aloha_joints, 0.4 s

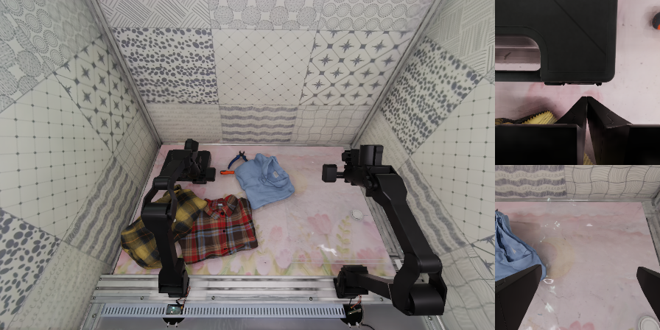R joints 1 71 73 -46 -1 1, 351 -295 269, 73 2 -68, 1 -100 -2, 86. L joints -1 114 90 -51 0 0, 437 293 75, 25 -1 -97, -2 -100 0, 0. Camera -115 61 868, 63 0 -78, 0 -100 1
[-0.026, 1.994, 1.568, -0.887, 0.000, -0.006, 0.00, 0.015, 1.237, 1.281, -0.796, -0.013, 0.019, 1.00]

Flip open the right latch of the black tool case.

[-0.020, 1.994, 1.566, -0.886, 0.000, -0.008, 0.00, 0.015, 1.237, 1.281, -0.796, -0.013, 0.019, 1.00]
